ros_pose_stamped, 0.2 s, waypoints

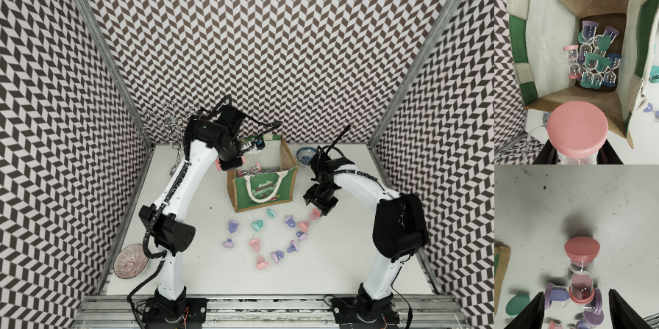R 321 -189 83, -4 9 -100, -73 -68 -3, 58. L 403 113 278, 42 -16 -90, -89 -26 -37, 35. Camera -112 62 883, 63 1 -77, 0 -100 -1
right_pose: {position: {x: 0.3213, y: -0.1886, z: 0.0825}, orientation: {x: -0.916, y: 0.398, z: 0.035, w: 0.033}}
right_gripper: {position: 0.0578}
left_pose: {position: {x: 0.4030, y: 0.1129, z: 0.2776}, orientation: {x: -0.763, y: 0.605, z: -0.218, w: 0.070}}
left_gripper: {position: 0.0347}

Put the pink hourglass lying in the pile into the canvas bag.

right_pose: {position: {x: 0.3158, y: -0.1907, z: 0.0823}, orientation: {x: -0.915, y: 0.401, z: 0.042, w: 0.026}}
right_gripper: {position: 0.0583}
left_pose: {position: {x: 0.4059, y: 0.1100, z: 0.2873}, orientation: {x: -0.755, y: 0.606, z: -0.239, w: 0.069}}
left_gripper: {position: 0.0178}
